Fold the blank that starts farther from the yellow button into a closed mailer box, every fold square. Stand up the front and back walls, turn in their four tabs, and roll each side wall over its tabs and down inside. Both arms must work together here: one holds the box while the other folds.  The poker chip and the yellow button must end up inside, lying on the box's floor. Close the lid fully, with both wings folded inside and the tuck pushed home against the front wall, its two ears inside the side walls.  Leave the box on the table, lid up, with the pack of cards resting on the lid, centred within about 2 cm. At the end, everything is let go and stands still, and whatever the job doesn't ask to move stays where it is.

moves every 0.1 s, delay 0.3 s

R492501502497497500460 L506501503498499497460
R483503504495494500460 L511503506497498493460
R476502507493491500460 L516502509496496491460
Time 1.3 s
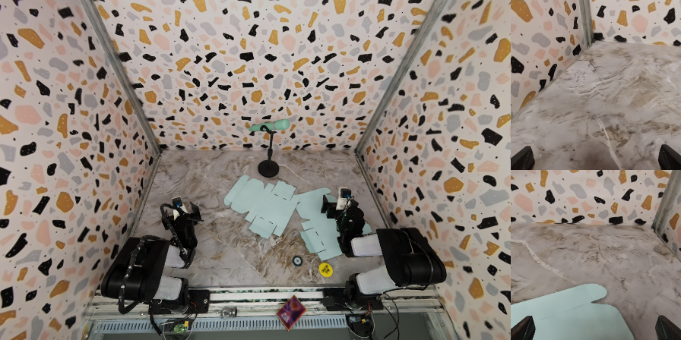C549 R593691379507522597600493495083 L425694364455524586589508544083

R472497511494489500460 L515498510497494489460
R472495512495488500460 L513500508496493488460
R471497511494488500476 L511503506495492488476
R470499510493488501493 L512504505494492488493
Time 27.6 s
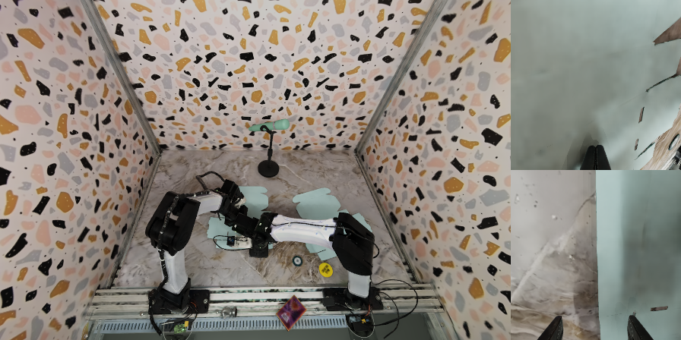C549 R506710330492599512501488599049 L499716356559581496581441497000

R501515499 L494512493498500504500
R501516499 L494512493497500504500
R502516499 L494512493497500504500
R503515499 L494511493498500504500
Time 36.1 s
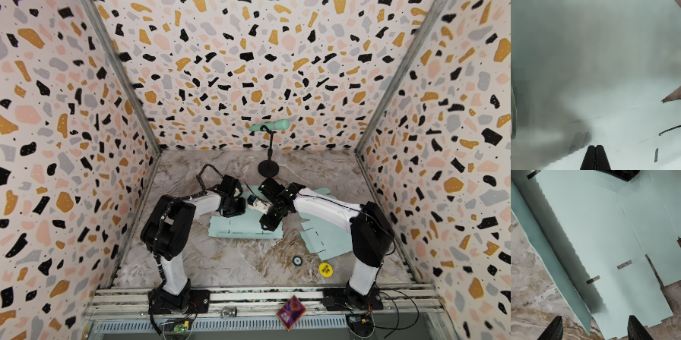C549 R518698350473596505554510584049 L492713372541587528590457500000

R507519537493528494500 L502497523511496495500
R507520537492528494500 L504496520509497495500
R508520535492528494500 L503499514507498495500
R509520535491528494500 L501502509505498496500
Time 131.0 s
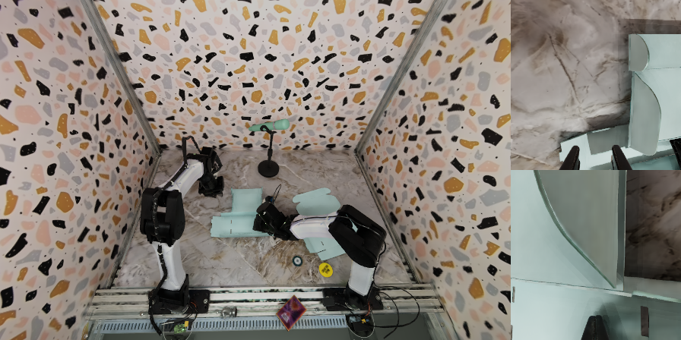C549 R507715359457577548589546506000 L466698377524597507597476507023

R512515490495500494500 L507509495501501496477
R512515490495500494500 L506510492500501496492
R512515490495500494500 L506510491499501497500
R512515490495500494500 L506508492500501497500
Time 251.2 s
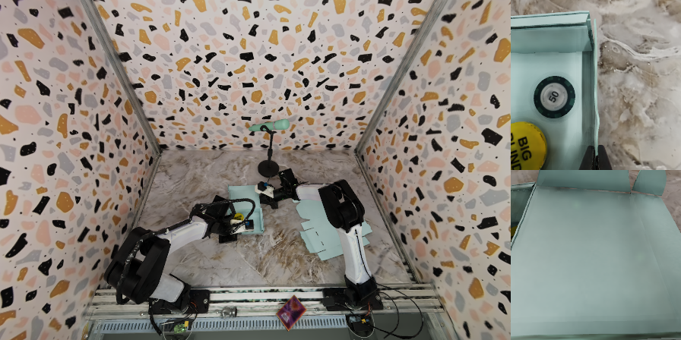C549 R506713384413550497496499600000 L490710343552584514507512401001

R493457507501493501500 L497503489492501501499
R497466500500492501500 L497503490493501501499
R500478492497492499500 L498502493494500501499
R501483491497492498500 L498502495495500501499
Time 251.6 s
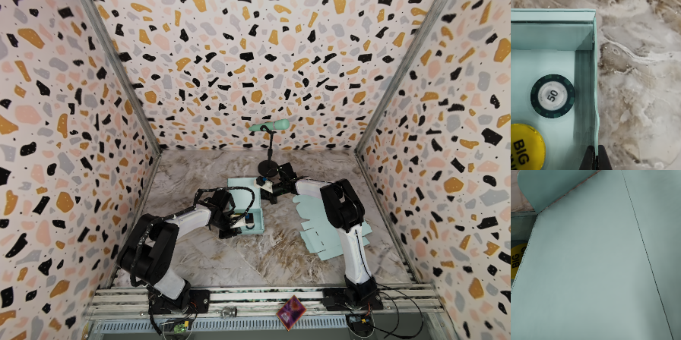C549 R503702388413549496493497600000 L490710343553585504507500400001

R501482491498493499500 L498502496495500501499
R499481491498493500500 L498502496496500501499
R499483488498492500500 L498502497
R500483487497492499500 L497502498
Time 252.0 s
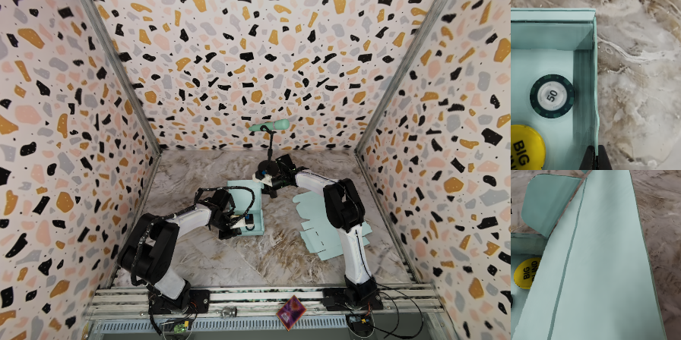C549 R502695387414549490486497599000 L490710342553585500506497400001

R500482483497491499500 L498501500
R501484479497491498500 L498501500
R502487477496491498500
R503490477496493498500
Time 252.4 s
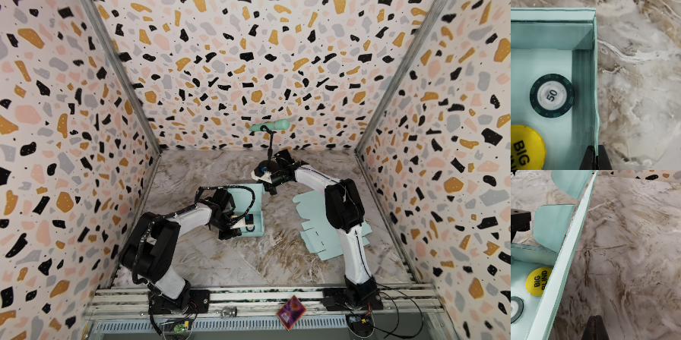C549 R501688384414548484479495598000 L490710342553585499505496400001

R504490480497494498500
R504491483498495499500
R504490486498496499500
R504490488498497499500
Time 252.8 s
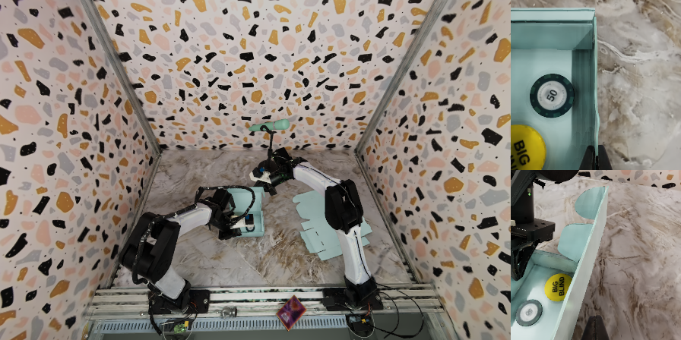C549 R500686378416549476471497596000 L490710342553585499505496400002

R504490488498497499500
R503490488498497500500
R503490489498497500500
R504492492
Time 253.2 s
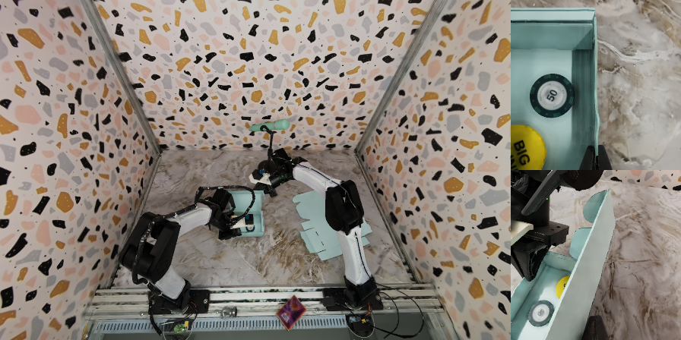C549 R500685375418550473468498595000 L490710342553585499505496400002

R504494494
R504494496
R504494497
R504494497
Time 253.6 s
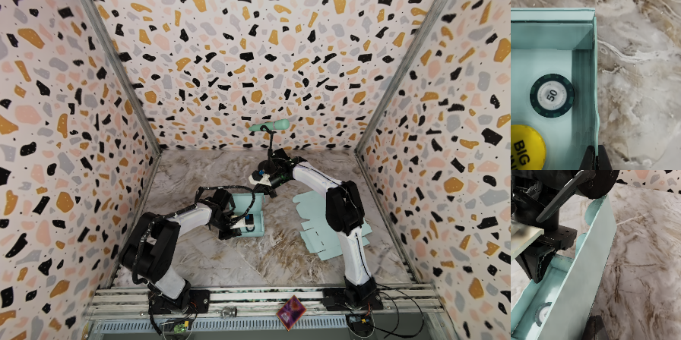C549 R500684373418549471466498594000 L490710342553585499505496400002

R504494497
R503495499
R503495500
R502497500
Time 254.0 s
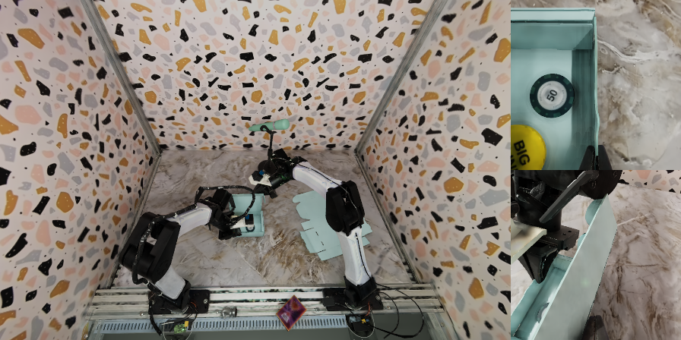C549 R500684372418549470465499594000 L490710342553585499505496400002

hold
hold
hold
hold
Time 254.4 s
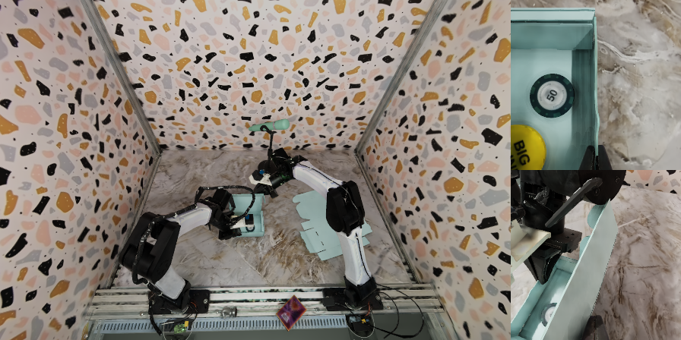C549 R500682372418549470465499594000 L490710342553585499505496400002

L500501500500500500514
L500501500500499500505
hold
L502499500
L503498501
L503498501
